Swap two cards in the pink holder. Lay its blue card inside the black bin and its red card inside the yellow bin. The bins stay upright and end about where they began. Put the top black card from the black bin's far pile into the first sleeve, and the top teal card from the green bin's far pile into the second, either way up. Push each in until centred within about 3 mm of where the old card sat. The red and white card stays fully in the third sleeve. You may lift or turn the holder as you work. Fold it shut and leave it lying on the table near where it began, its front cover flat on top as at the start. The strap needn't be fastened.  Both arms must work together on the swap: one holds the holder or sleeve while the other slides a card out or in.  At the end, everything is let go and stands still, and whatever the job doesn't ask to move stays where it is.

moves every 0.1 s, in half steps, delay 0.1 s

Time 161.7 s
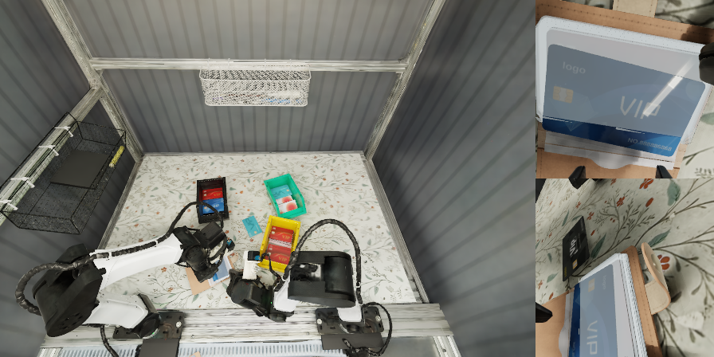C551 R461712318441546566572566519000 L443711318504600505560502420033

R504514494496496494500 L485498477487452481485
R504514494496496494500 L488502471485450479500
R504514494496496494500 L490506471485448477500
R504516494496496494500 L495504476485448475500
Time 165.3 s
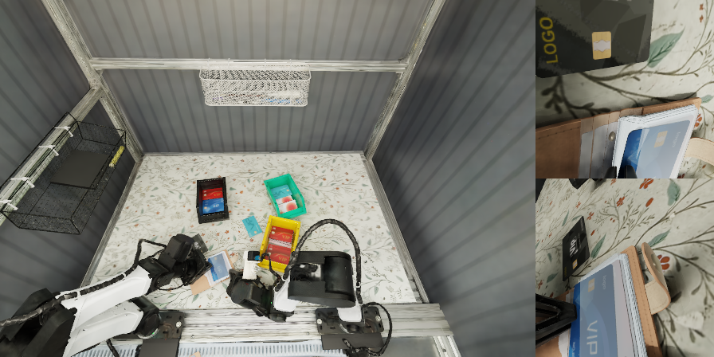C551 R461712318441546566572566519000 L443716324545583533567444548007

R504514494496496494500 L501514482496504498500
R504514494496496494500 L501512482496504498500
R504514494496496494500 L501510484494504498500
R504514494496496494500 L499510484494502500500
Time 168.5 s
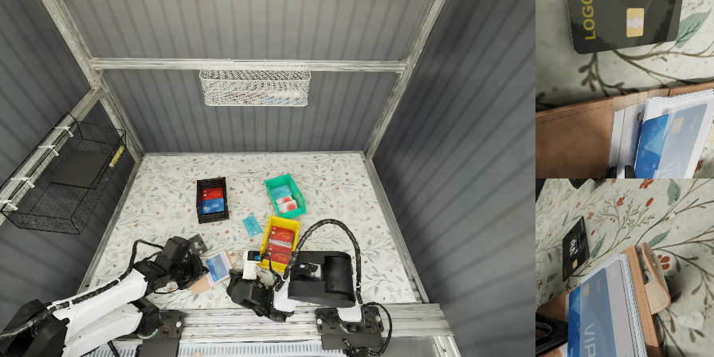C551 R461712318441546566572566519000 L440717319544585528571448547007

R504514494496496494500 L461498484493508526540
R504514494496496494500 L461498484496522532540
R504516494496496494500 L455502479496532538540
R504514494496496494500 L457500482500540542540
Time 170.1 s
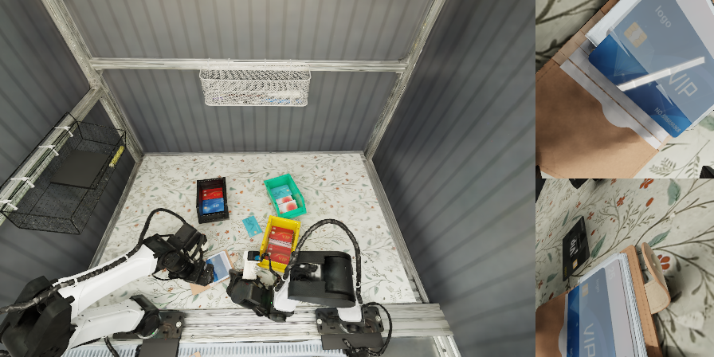C551 R461712318441546566572566519000 L437710312522597500593479470095

R504516494496496494500 L506470534521558515500
R504514494496496494500 L506468534521558515500
R504514494496496494500 L506470534521558515500
R504514494496496494500 L506470534521558515500
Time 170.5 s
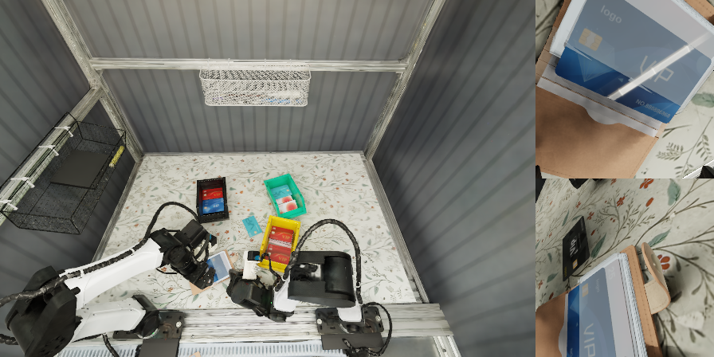C551 R461712318441546566572566519000 L439708313516599497582485445095

R504516494496496494500 L506470534521556515500
R504514494496496494500 L508470535521556515500
R504514494496496494500 L508470535521556513500
R504514494496496494500 L504474534520542509500
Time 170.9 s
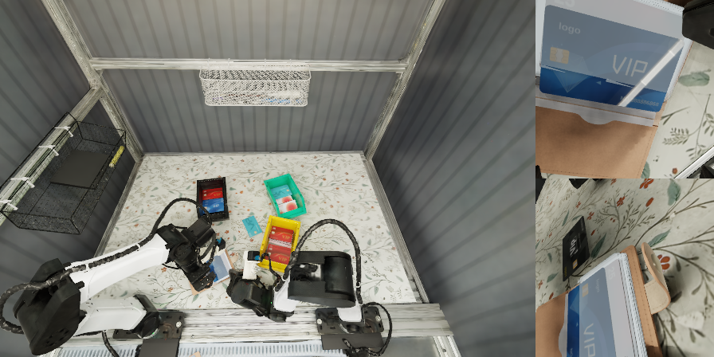C551 R461712318441546566572566519000 L440706313510599496564491423095

R504514494496496494500 L502478534518526507500
R504516494496496494500 L500482532516512503500
R504514494496496494500 L504482532514506501500
R504516494496496494500 L506482534514504501500
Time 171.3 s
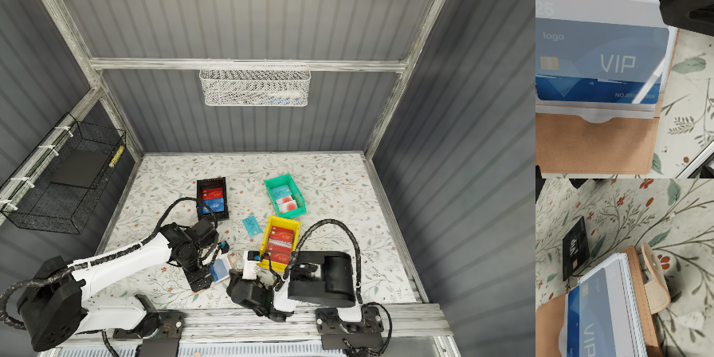C551 R461712318441546566572566519000 L440706313506600497553494415095

R504514494496496494500 L506482534514502501500
R504514494496496494500 L506484530514500499500
R504514494496496494500 L503492520510500499500
R504516494496496494500 L501496512
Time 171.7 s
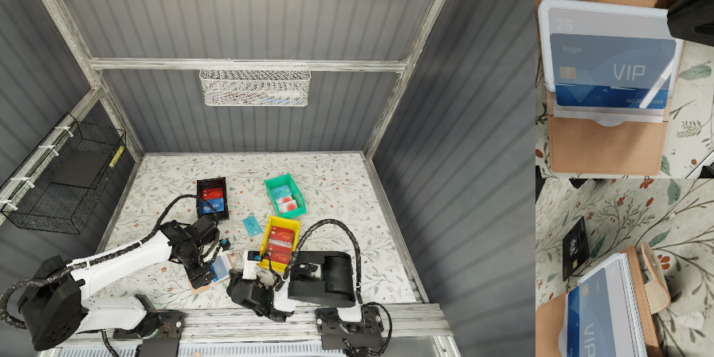C551 R461712318441546566572566519000 L440704316505600501551498414095

R504514494496496494500 L504496508
R504514494496496494500 L504496506
R504514494496496494500 L504496504
R504514494496496494500 L502498502
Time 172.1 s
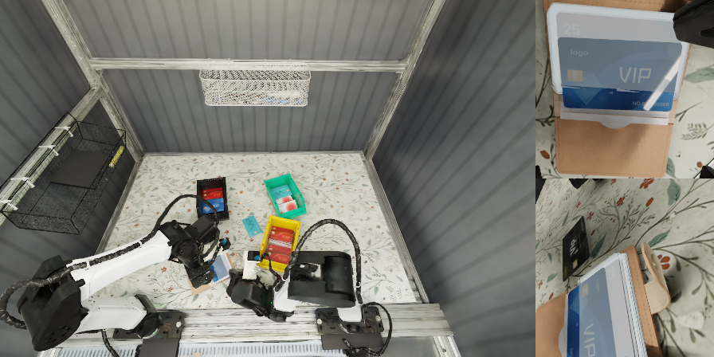C551 R461712318441546566572566519000 L440704317505600503551499414095

R504514494496496494500
R504514494496496494500
R504514494496496494500
R504514494496496494500
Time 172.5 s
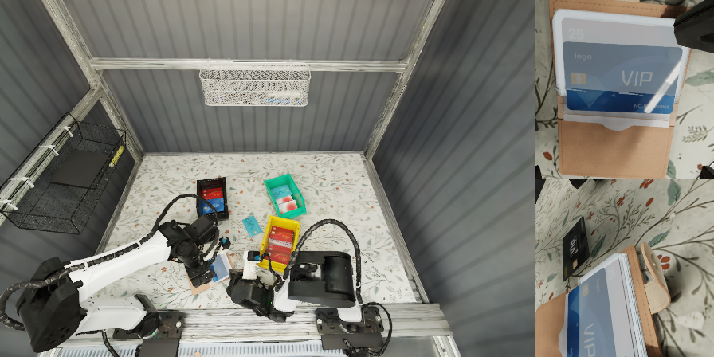C551 R461712318441546566572566519000 L441703317507600504551500414095

R504514494496496494500
R504516494496496494500 L502524502496504504500
R504514494496496494500 L504544504496506508500
R504516494496496494500 L502548504494506508500
R504514494496496494500 L500552502494508508500
R504514494496496494500 L500546500496508506500
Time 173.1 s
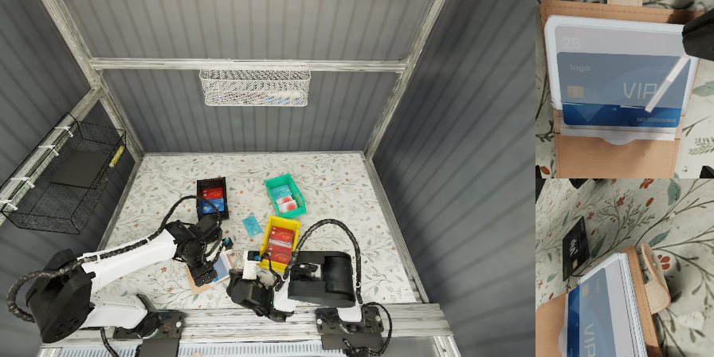C551 R461712318441546566572566519000 L442707318505600502550499413095

R504514494496496494500 L500544500498506506500
R504516494496496494500 L498536498498506506500
R504514494496496494500 L498532498498504506500
R504514494496496494500 L498530496498504504500
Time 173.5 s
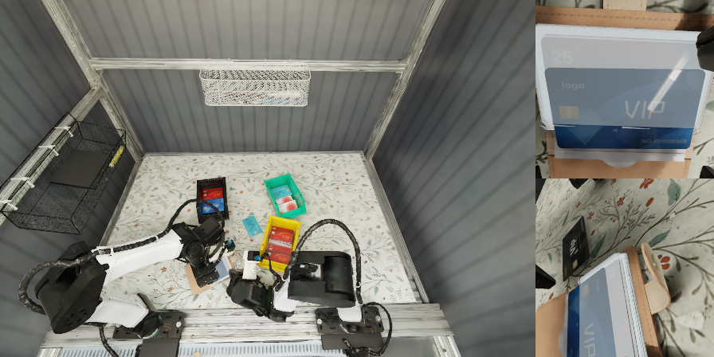C551 R461712318441546566572566519000 L442712319504600502548500412095

R504514494496496494500 L496532494496502506500
R504514494496496494500 L494528492496502506500
R504516494496496494500 L494524492496502506500
R504514494496496494500 L493520490496502504500
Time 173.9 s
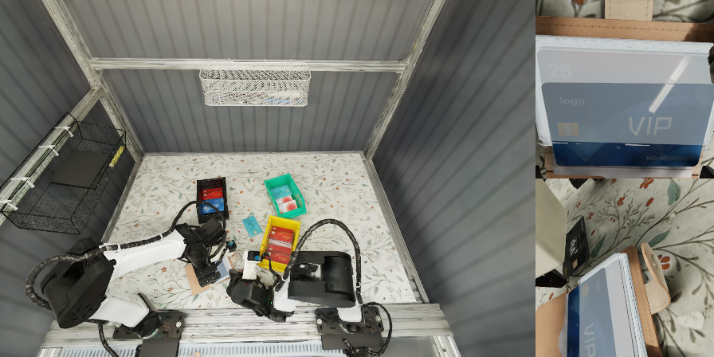C551 R461712318441546566572566519000 L443714320504600502548500412095

R504514494496496494500 L497518490496502506500
R504514494496496494500 L500516492496502506500
R504514494496496494500 L500516492496502506500
R504516494496496494500 L500512494496502504500
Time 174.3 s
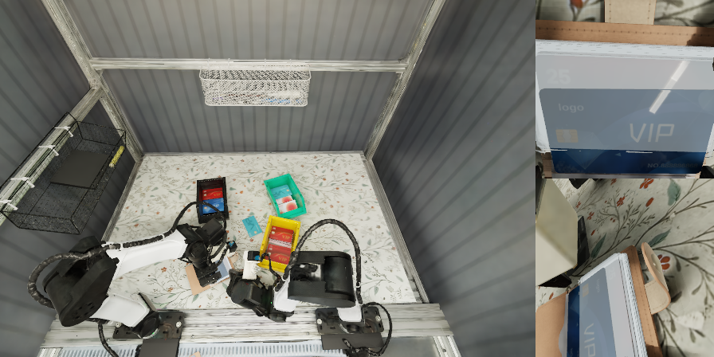C551 R461712318441546566572566519000 L443715320504600502547500412095

R504514494496496494500 L500508494498502504495
R504514494496496494500 L500508494498502504495
R504514494496496494500 L500508494496500504495
R504516494496496494500 L500508494496500504495
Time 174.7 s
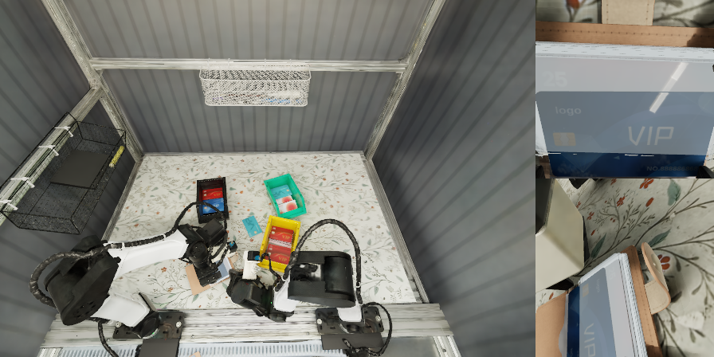C551 R461712318441546566572566519000 L443716320503600501547500412090

R504516494496496494500 L498506496498500504495
R504514494496496494500 L498506496498500502495
R504514494496496494500 L496506498500500502495
R504514494496496494500 L496504500500500502495
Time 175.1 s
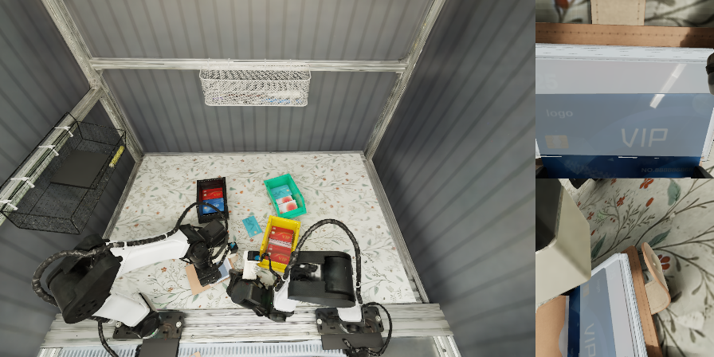C551 R461712318441546566572566519000 L444716320503600500546499411085

R504514494496496494500 L496504500500500502495
R504514494496496494500 L496506498500500502495
R504514494496496494500 L498506498
R504514494496496494500 L498506496
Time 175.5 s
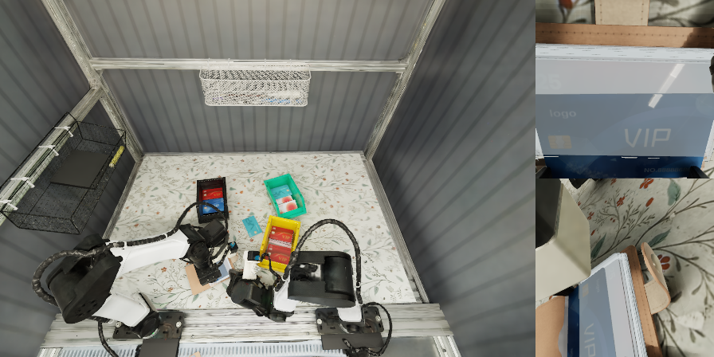C551 R461712318441546566572566519000 L444716320502600501546500411080

R504514494496496494500 L498506496
R504514494496496494500 L498506496
R504514494496496494500 L498506496
R504514494496496494500 L498506496
R504514494496496494500 L498506496
R504514494496496494500 L498506496
R504514494496496494500 L498506496
R504514494496496494500 L498506496
R504514494496496494500 L498506496
R504514494496496494500 L498506496
R504514494496496494500 L498504496498500500517
R504514494496496494500 L498502494498500500517
R504514494496496494500 L499502490496502500510
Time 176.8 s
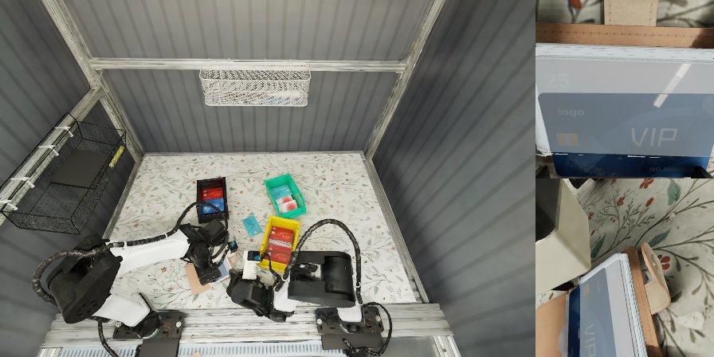C551 R461712318441546566572566519000 L443716321501600502547501412090

R504514494496496494500 L497500488
R504514494496496494500 L493502486
R504514494496496494500 L487502483
R504514494496496494500 L487504483
R504514494496496494500 L487508481
R504516494496496494500 L489508481
R504516494496496494500 L489506483
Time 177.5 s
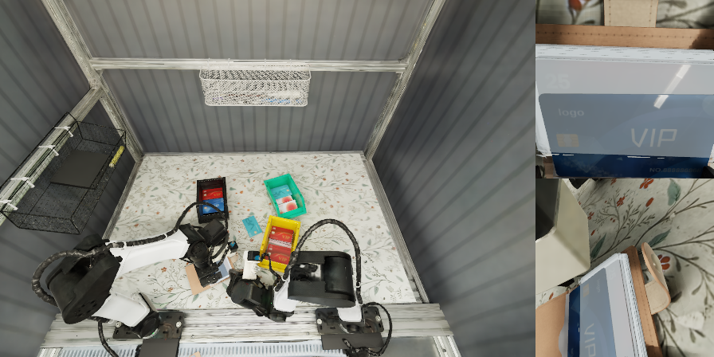C551 R461712318441546566572566519000 L443716321502600502547501412095

R504516494496496494500 L489506483
R504514494496496494500 L489506483
R504514494496496494500 L489506483
R504514494496496494500 L489506483494502502500
R504514494496496494500 L489506483494502502500
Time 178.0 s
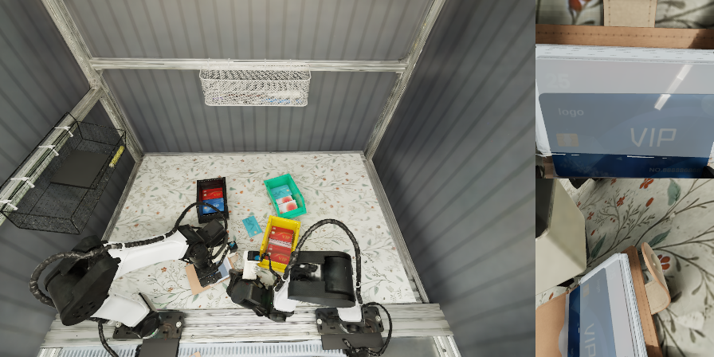C551 R461712318441546566572566519000 L443716321503600503546502411095

R504514494496496494500 L489506483494502504500
R504516494496496494500 L489506483494502504500
R504514494496496494500 L489506483492502504500
R504514494496496494500 L489506483492502504500
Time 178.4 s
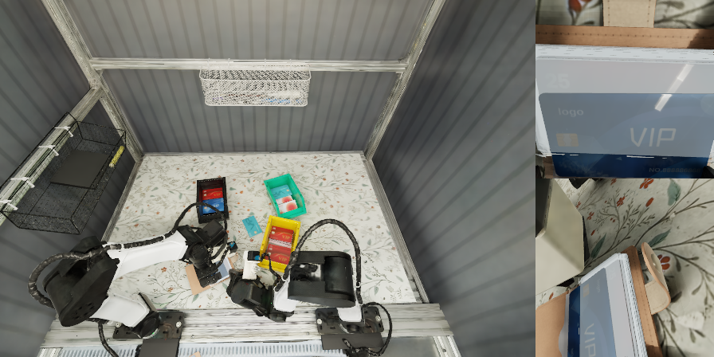C551 R461712318441546566572566519000 L443716321503600504546502411095

R504514494496496494500 L489496483492502504500
R504514494496496494500 L491484483492502504500
R504514494496496494500 L483488481492502504500
R504514494496496494500 L481490483
R504514494496496494500 L488490493
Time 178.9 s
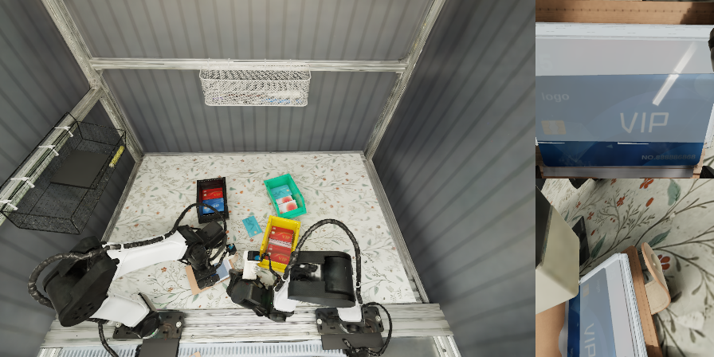C551 R461712318441546566572566519000 L441716318501600500545500411095

R504514494496496494500 L494496498
R504516494496496494500 L502502502
R504514494496496494500 L504504504
R504514494496496494500 L513500511504498496500
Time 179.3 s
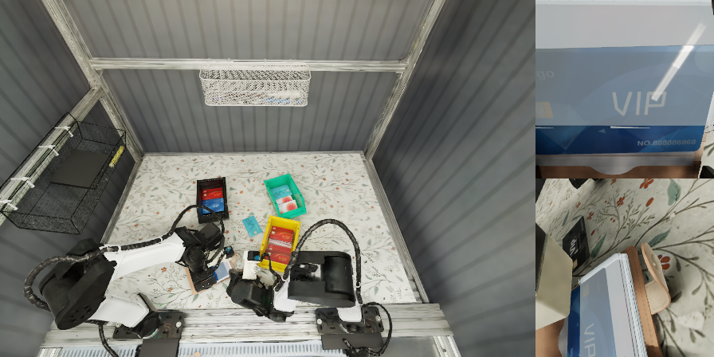C551 R461712318441546566572566519000 L439716316499600498545499411095

R504514494496496494500 L519498517504498496500
R504514494496496494500 L519498517504498496500
R504514494496496494500 L517496517504498496500
R504516494496496494500 L517492517506498494500
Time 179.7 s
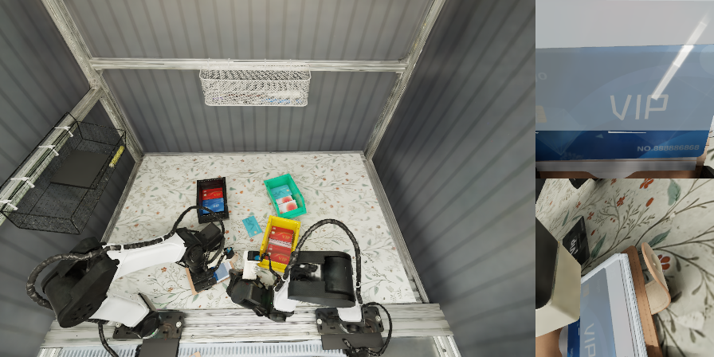C551 R461712318441546566572566519000 L439717316499600498545499411095

R504516494496496494500 L517492517506498494500
R504514494496496494500 L517492517506498494500
R504514494496496494500 L517492517506498494500
R504514494496496494500 L517492517506498494500
R504514494496496494500 L515492515504498494500
R504514494496496494500 L510494509
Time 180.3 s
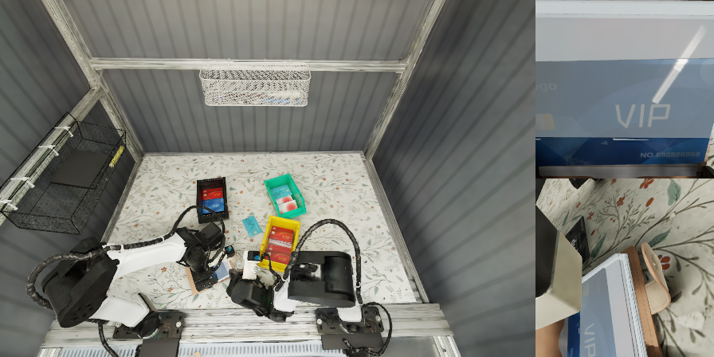C551 R461712318441546566572566519000 L441717318501600500545500411095

R504514494496496494500
R504516494496496494500
R504514494496496494500
R504514494496496494500
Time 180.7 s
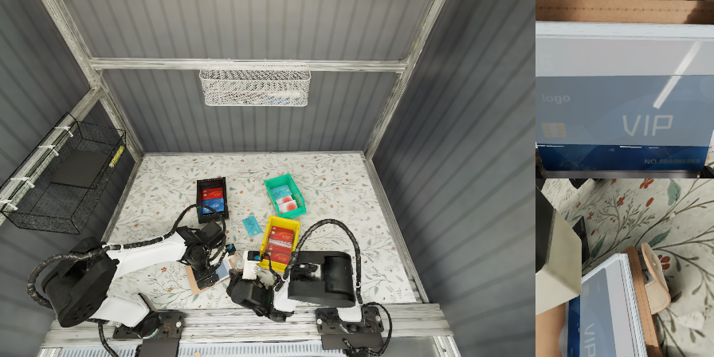C551 R461712318441546566572566519000 L442717319502600501545500411095

R504514494496496494500
R504514494496496494500
R504514494496496494500
R504516494496496494500
R504516494496496494500
R504514494496496494500
R504514494496496494500
R504514494496496494500
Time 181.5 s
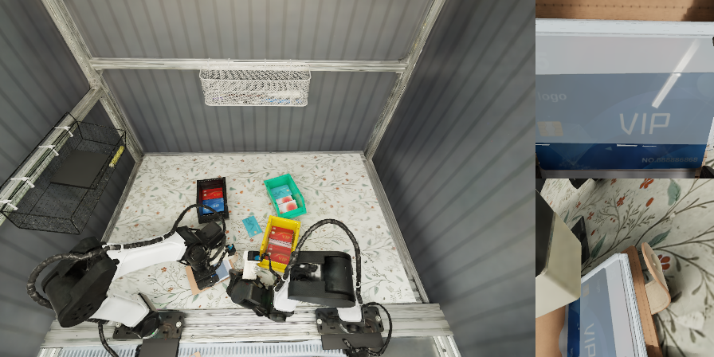C551 R461712318441546566572566519000 L441717318502600500545499411095

R504514494496496494500
R504516494496496494500 L504500502
R504516494496496494500 L508500504
R504514494496496494500 L510498507
R504514494496496494500 L512498507
R504514494496496494500 L508498502500500500495
R504514494496496494500 L504500500500500500495
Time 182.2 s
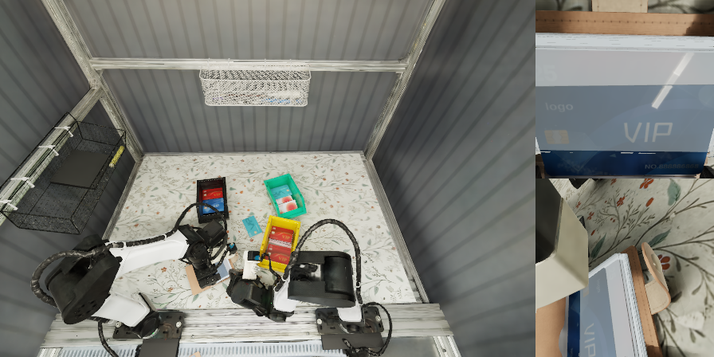C551 R461712318441546566572566519000 L443716319502600500546499411094

R504516494496496494500 L500502498500500500495
R504516494496496494500 L500502498500500500495
R504514494496496494500 L500502498500500502495
R504514494496496494500 L500502500502500502495
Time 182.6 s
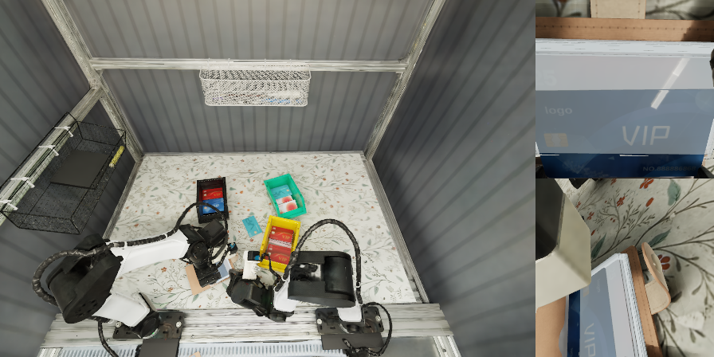C551 R461712318441546566572566519000 L443716319502600500546499411087

R504514494496496494500 L500500500502500502495
R504514494496496494500 L500500502502500500495
R504514494496496494500 L500500502502500500495
R504516494496496494500 L500500502502500500495
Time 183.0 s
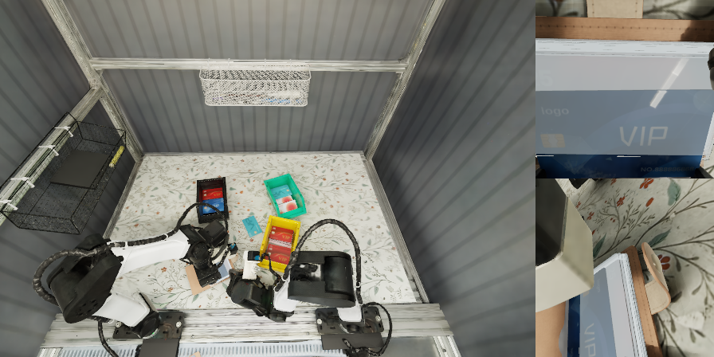C551 R461712318441546566572566519000 L443716319502600500546499411084

R504514494496496494500 L500500500500500500508
R504514494496496494500
R504514494496496494500
R504514494496496494500
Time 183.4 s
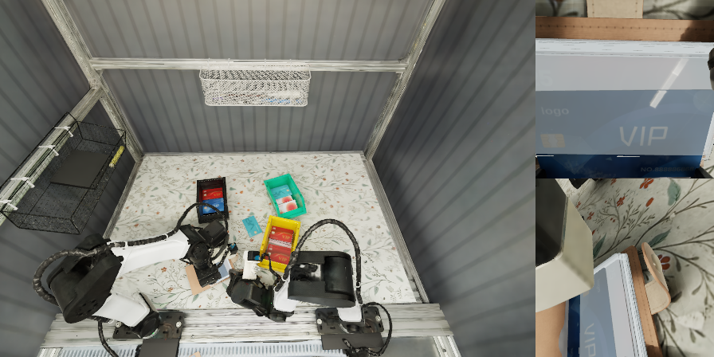C551 R461712318441546566572566519000 L443716319502600500546499411084

R504514494496496494500
R504514494496496494500
R504514494496496494500
R504514494496496494500
R504514494496496494500
R504514494496496494500
R504514494496496494500 L492500498
R504516494496496494500 L486500495
R504514494496496494500 L480500491
R504514494496496494500 L475500487
R504516494496496494500 L469500484
R504514494496496494500 L465500482
R504514494496496494500 L461500478498502506500
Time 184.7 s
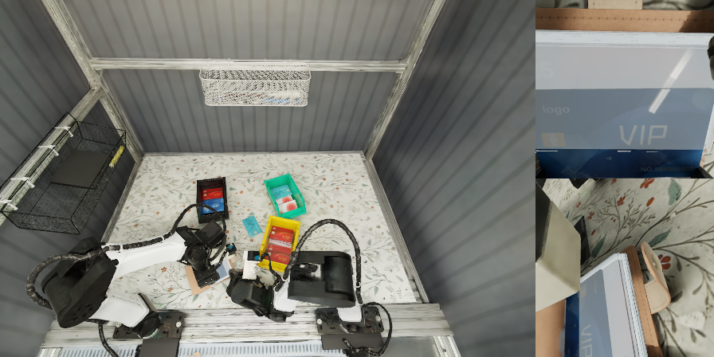C551 R461712318440546566572566519000 L442716319504600501546499411084

R506516494496496494500 L457500476496502508500
R506516494496496494500 L451500473493502510500
R506516494496496494500 L448500471493502510500
R506516496496496494500 L446500469491502512500
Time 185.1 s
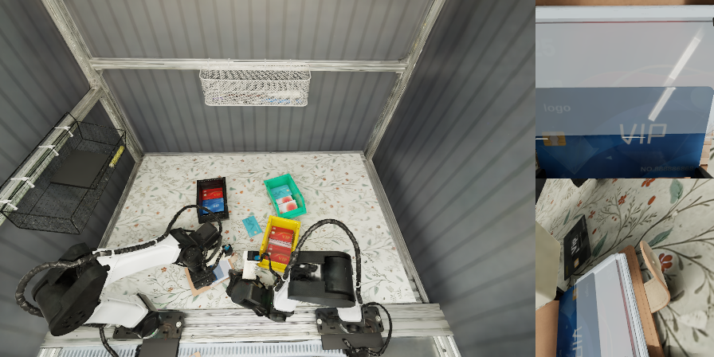C551 R461712318440546565572567519000 L439716317504600502546500411084

R508516496498498494500 L444500467491502514500
R508516496498498492500 L446490469493500512500
R510516497498498492500 L446480469493500512500
R510516497498498492500 L450460471493500512500
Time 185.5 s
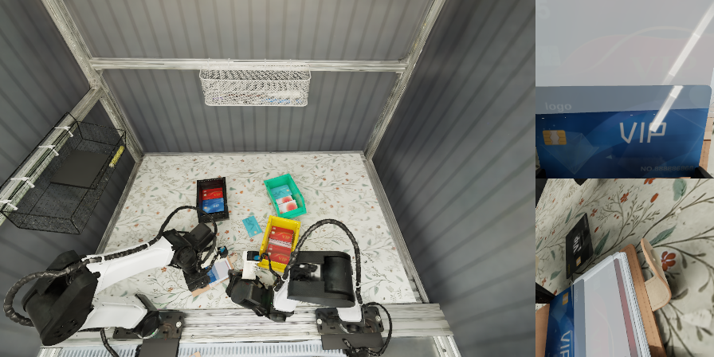C551 R461712318439546565571567520000 L435714315503600501546499411084

R510516497498498492500 L463446478493502510500
R508516496498498492500 L477456487496502506500
R508516496498498492500 L486472491
R508516496498498492500 L487490489496502504500
